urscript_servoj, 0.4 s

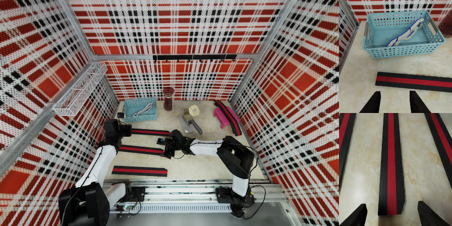R joints 51 113 62 5 -25 -24, 249 116 46, 7 75 -65, 99 -10 -1, 71. L joints 11 68 40 -8 9 6, 360 349 167, 81 1 -59, 2 -100 1, 40. Camera -43 58 798, 64 1 -77, 1 -100 0
servoj([0.8963, 1.9793, 1.0776, 0.0917, -0.4290, -0.4146]) # right
rq_move(47) # right
servoj([0.1947, 1.1873, 0.7023, -0.1457, 0.1527, 0.1014]) # left
rq_move(139) # left

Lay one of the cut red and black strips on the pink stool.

servoj([0.9377, 2.0821, 1.1714, 0.1115, -0.3987, -0.3807]) # right
rq_move(46) # right
rq_move(138) # left
